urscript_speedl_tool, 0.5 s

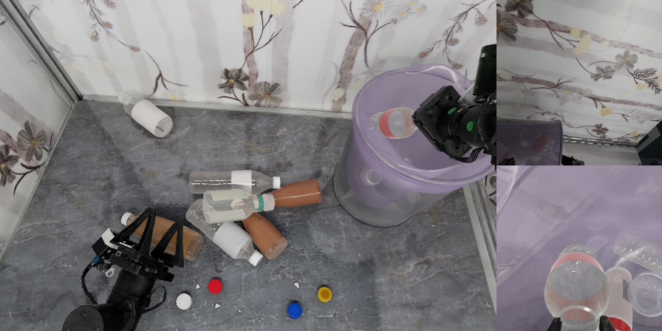R 311 462 351, -1 76 65, 69 47 -55, 24. L -153 537 185, 34 -15 93, -32 -95 -4, 82. Camera 751, -1 87 49, 100 1 0

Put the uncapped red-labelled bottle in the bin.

speedl(in_tool([-0.009, 0.013, 0.132, -0.07, -0.04, -0.06]), a=5) # right
rq_move(255) # right
speedl(in_tool([0.000, 0.001, 0.000, -0.01, 0.00, 0.00]), a=5) # left
rq_move(38) # left
